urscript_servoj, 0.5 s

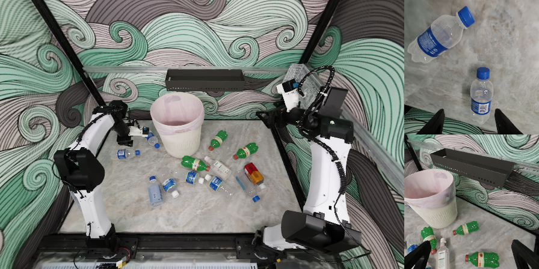R joints -20 88 106 -52 -50 -26, 392 -308 418, 77 53 -35, 57 -82 0, 94. L joints 3 123 118 -74 -1 83, 460 317 142, 20 2 -98, -97 -14 -20, 63. Camera -59 -63 801, 65 0 -76, 0 -100 0
servoj([-0.3416, 1.5307, 1.8516, -0.9078, -0.8664, -0.4528]) # right
rq_move(0) # right
servoj([0.0453, 2.1422, 2.0616, -1.2896, -0.0100, 1.4534]) # left
rq_move(85) # left

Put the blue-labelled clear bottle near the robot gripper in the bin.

servoj([0.0407, 2.1822, 2.0679, -1.3394, -0.0117, 1.4500]) # left
rq_move(82) # left
